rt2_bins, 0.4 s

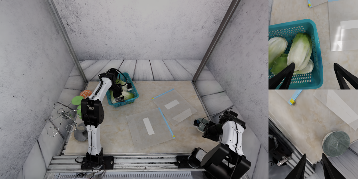R 145 -396 117, 18 9 -98, 86 -49 11, 42. L 429 165 163, 12 -37 -92, -98 -20 -5, 96. Camera -134 73 878, 66 -1 -75, -1 -100 0

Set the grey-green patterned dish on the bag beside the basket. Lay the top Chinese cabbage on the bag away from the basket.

0 126 124 126 127 128 123 143 150 141 127 129 128 127 1
